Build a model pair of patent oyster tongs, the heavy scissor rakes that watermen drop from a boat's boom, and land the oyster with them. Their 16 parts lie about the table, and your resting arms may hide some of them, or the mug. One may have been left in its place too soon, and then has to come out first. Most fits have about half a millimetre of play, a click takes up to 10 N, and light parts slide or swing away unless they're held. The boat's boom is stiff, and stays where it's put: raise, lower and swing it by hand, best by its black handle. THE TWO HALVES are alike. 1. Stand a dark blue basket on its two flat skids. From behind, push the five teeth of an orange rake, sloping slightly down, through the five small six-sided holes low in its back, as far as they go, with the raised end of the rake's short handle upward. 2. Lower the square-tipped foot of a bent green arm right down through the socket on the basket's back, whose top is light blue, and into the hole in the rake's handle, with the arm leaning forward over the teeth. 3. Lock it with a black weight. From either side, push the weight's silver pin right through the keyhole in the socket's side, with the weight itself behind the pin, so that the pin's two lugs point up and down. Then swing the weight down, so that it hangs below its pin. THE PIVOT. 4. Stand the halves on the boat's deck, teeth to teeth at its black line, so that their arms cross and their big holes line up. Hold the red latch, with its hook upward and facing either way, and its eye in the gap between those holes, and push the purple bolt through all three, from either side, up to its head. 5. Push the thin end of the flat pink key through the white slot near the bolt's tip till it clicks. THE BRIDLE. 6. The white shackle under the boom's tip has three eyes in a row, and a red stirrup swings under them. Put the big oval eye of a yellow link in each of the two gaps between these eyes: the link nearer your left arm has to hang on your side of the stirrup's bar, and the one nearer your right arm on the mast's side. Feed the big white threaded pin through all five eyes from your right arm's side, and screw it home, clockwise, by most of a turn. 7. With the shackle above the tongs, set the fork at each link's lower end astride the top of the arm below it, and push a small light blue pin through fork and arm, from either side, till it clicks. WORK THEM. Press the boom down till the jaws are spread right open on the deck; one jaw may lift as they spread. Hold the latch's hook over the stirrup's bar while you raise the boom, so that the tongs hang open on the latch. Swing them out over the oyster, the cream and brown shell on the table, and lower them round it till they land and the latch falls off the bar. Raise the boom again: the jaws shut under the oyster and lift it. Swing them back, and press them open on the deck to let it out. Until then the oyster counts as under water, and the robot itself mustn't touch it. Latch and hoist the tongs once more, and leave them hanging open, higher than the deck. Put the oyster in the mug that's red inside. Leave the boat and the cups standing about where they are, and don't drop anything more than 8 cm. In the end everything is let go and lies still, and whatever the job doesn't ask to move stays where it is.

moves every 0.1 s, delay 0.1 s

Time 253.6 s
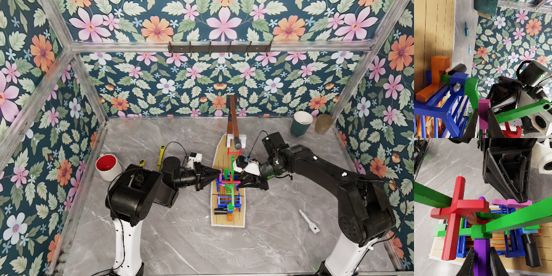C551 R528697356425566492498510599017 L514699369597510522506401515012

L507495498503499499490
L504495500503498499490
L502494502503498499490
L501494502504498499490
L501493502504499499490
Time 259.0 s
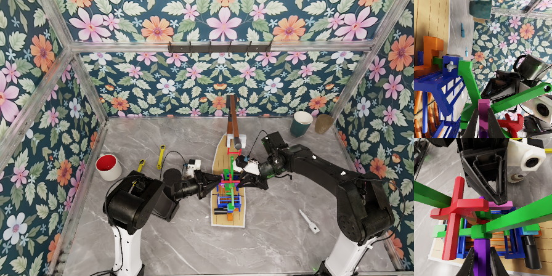C551 R528697356425565491497511599017 L514697362594507533504401511012

L502499497
L502499497
L502499497
L502499497
L502499497
L501499497
L501499497
L501499498
L501499498
L501500498
L501500498
R500499499 L501499499
R500499497 L501500501
R500499497
R500499497
R501499497
R500499497
R500499497
R501500497
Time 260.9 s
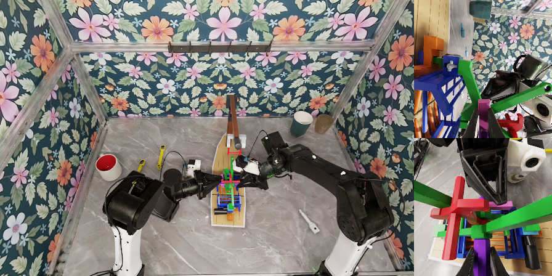C551 R528697356425565491497510599017 L514697362594507533504401511012

R500500498
hold
hold
hold
hold
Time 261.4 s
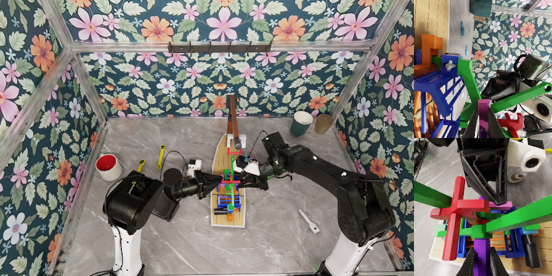C551 R528697356425565491497510599017 L515697362595507532504401512012

hold
hold
hold
L500499501500499499514
L500499501500499499512
L499500501500499499510
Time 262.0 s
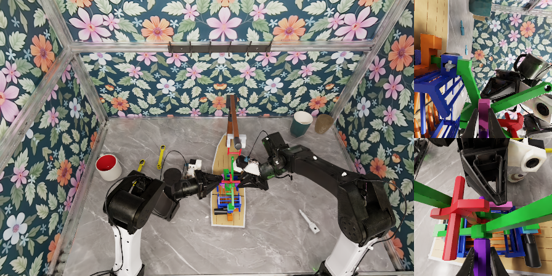C551 R528697356425565492498510599017 L515696362595506531503401510018

L498505502498497501500
L498505502498497501500
L498505502498497501500
L498505502498498501500
L498505501498498501500
L490505498497498502500
L483505496496498502500
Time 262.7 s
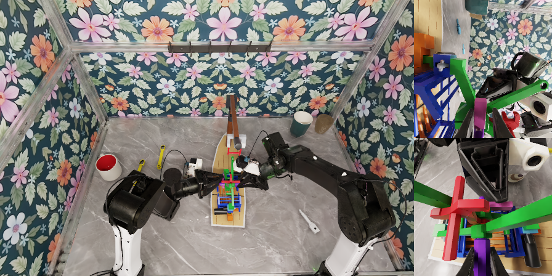C551 R528697356425566492498510599017 L515695362595505530502400510023

L479503494495499502500
L483497497497499501500
L485494496
L488496494498502501500
L487499493497502501500
